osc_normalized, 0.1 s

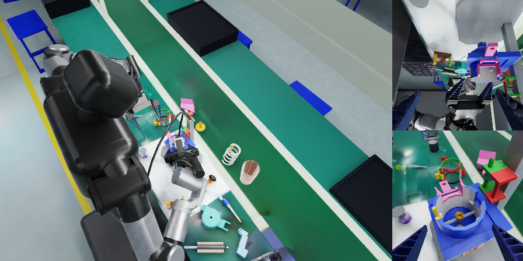R 272 -18 182, 26 82 -51, 95 -31 -1, 87. L 213 138 232, 0 -68 -73, 100 2 -2, 103. Camera 26 -536 1228, 29 45 -84, 83 -55 0

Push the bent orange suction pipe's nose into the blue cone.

[-0.011, -0.064, 0.018, -0.017, 0.040, -0.030, -0.61, 0.000, 0.000, 0.000, 0.000, 0.000, 0.000, -1.00]
